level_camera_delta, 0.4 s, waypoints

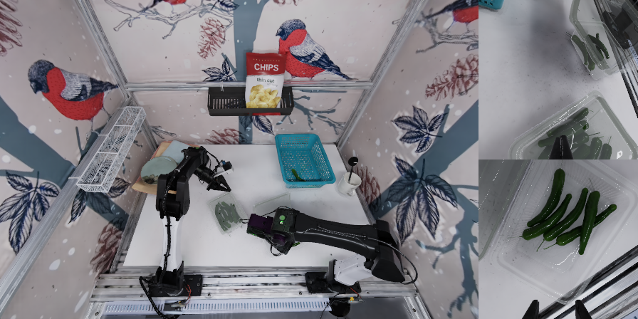R 143 766 236, 12 97 20, 77 3 -63, 26. L -53 774 463, 80 52 -31, -9 -41 -91, 0. Camera 898, 0 77 64, 100 0 0

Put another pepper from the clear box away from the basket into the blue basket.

R508503499500500495501 L500500500
